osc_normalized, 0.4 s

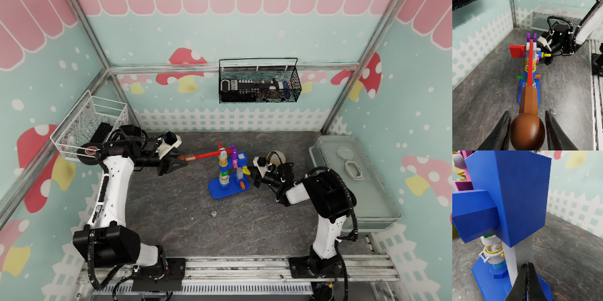R 382 -48 125, 47 88 -8, 88 -47 0, 0. L 307 204 309, 32 -82 -48, -93 -37 0, 37. Camera -115 47 883, 63 -1 -78, -1 -100 0

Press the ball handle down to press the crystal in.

[-0.049, 0.044, 0.000, 0.000, 0.000, 0.058, 1.00, 0.004, -0.058, 0.008, -0.041, -0.014, -0.039, 0.30]
